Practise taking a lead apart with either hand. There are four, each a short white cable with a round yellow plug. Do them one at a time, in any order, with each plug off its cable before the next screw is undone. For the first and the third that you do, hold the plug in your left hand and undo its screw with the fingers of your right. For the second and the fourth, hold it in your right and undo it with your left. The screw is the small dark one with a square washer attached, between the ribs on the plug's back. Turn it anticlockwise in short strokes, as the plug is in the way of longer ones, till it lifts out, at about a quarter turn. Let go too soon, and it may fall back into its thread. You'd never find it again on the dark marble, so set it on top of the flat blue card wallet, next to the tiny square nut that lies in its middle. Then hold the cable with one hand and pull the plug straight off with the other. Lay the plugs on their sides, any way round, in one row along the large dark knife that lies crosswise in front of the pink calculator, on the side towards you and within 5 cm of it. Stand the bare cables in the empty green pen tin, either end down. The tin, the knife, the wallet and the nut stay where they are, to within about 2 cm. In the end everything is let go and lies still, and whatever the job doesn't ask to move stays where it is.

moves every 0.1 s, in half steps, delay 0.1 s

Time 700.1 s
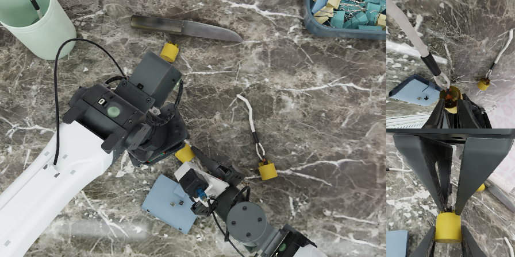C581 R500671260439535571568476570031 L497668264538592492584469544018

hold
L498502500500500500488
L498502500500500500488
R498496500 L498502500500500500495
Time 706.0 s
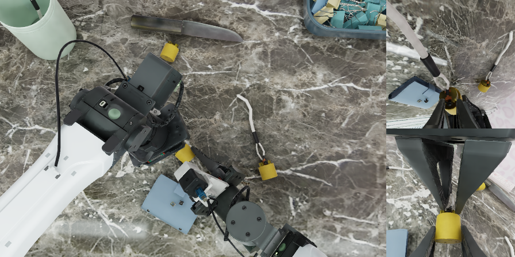C581 R500672260439536571568476570031 L497669264538592494584468543017

R500494502
R500494502
R500494502
R498494502
R498494502
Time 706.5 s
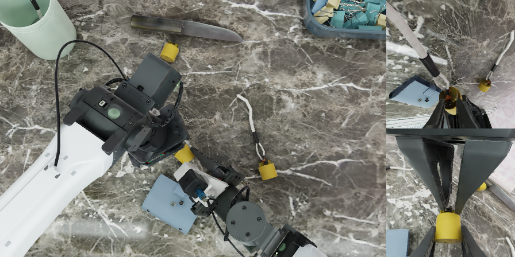C581 R500672260439536571567476570031 L497669264538592493584469544017

R500494502
R500496502 L498500502500500500489
R500496502 L498500502500500500489
R500494502 L500500502500500500495
R498494502 L502500504
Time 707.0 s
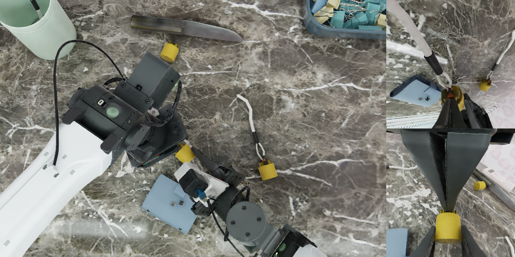C581 R501672260439536571567476570031 L497669263538592492584469544003

R496494500 L502500504
R496494500 L502500504
R496494500 L500500504490466502500
R498494502 L500500504476434505500
R498494502 L500500502464404508500
R498494502 L498500502458390508500
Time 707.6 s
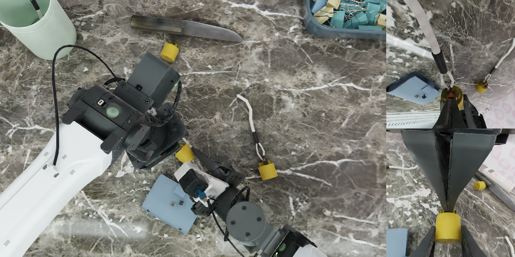C581 R501672260439536571568476570031 L497669263538592492577473558003

R496494500 L498500502468414508500
R498494502 L498500502480444505500
R498494502 L498500502490470502500
R498494502 L498500502496482502500
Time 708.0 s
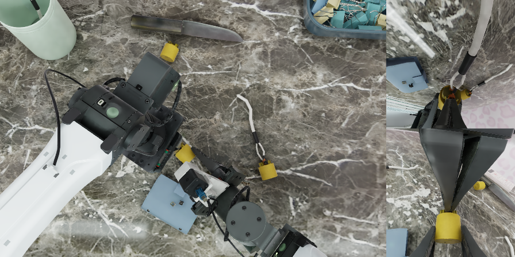C581 R501672260440536571568476570031 L497669263538592492551486585003

R498494500 L498500502498488502500
R498494502 L498500502500492500500
R498494502
R498496502
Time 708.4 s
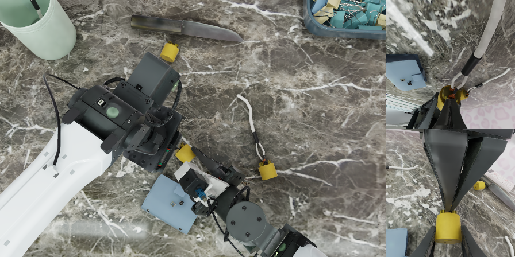C581 R501672260440536571568476570031 L497669263538592492547488588003

R498496500
R498494500
R498496500
R498494502
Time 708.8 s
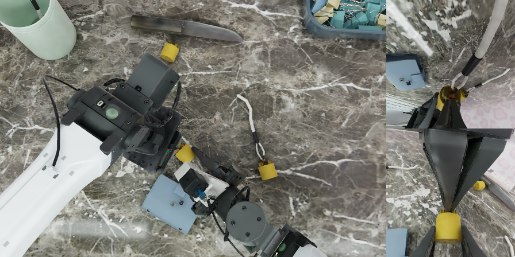C581 R501672260440536571568476570031 L497669263539592493546488588003

R498496502
R498496502
R498496500 L500496500500500502515
R498496500 L498492498500500500515
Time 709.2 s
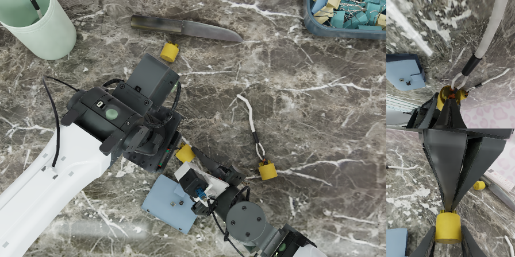C581 R501672260440536571568476569031 L497669264538592493546487588006

L498488500504510500508
L500482496506522496500
R500504498 L498484498520558495500
R500504498 L498488500534592492500
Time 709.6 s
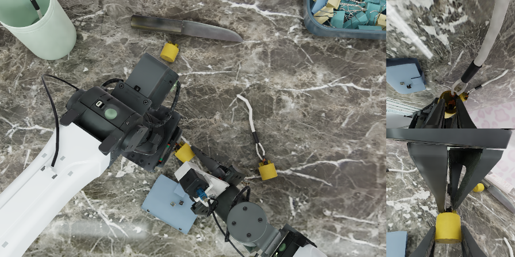C581 R500671260439534572568476569031 L496669264537593495550485586017

R500506500 L502492500536598492500
R502506500 L506498498534592492500
R502506500 L512500493522564493500
R502506500 L516502489512542493500
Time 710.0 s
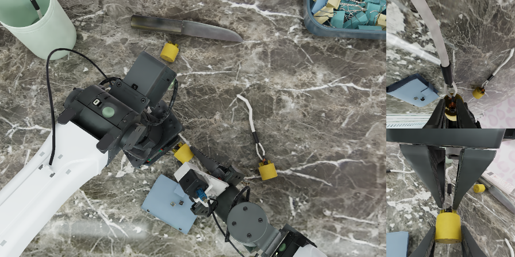C581 R500670260438534571568477570031 L495669265537593495578472557017

R502506500 L515502487504524496500
R502506500 L515502487500516496500
R502506500 L513502485498512496500
R502506500 L515500485498510496500
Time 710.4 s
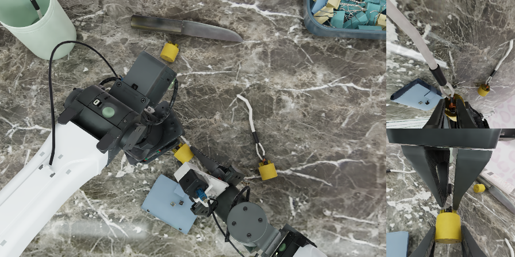C581 R500670260438534571568477570031 L495670266537593496583470547017

R502506500 L515500485498510496500
R502504500 L515500485498510496500
R502504500 L513500485496508496500
L513500487496506496500
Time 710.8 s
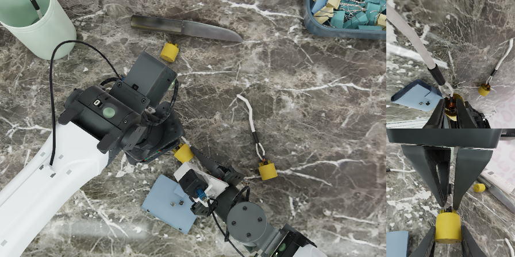C581 R500671260439535571567476570031 L495670265537593496584469545017

L511500487496504498500
L506500492
L504500494
L504500494
